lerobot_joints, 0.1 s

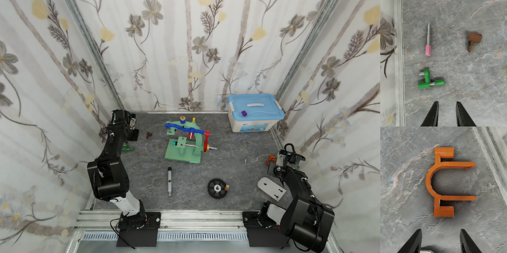R joints -28 65 29 -25 -4 -6, 235 -419 56, 47 -17 -87, -36 -93 -1, 45. L joints 12 96 80 -45 -1 18, 402 399 161, 47 13 -87, -6 -98 -18, 22. Camera -126 60 897, 63 0 -78, 0 -100 0
{"right_j1.pos": -27.9, "right_j2.pos": 65.0, "right_j3.pos": 29.3, "right_j4.pos": -24.8, "right_j5.pos": -3.6, "right_j6.pos": -6.5, "right_grip.pos": 47, "left_j1.pos": 12.5, "left_j2.pos": 96.1, "left_j3.pos": 79.5, "left_j4.pos": -44.6, "left_j5.pos": -1.1, "left_j6.pos": 18.0, "left_grip.pos": 23}

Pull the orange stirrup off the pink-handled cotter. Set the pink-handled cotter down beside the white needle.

{"right_j1.pos": -27.9, "right_j2.pos": 65.0, "right_j3.pos": 29.3, "right_j4.pos": -24.8, "right_j5.pos": -3.6, "right_j6.pos": -6.5, "right_grip.pos": 47, "left_j1.pos": 15.5, "left_j2.pos": 105.9, "left_j3.pos": 89.5, "left_j4.pos": -49.2, "left_j5.pos": 1.6, "left_j6.pos": 20.7, "left_grip.pos": 22}
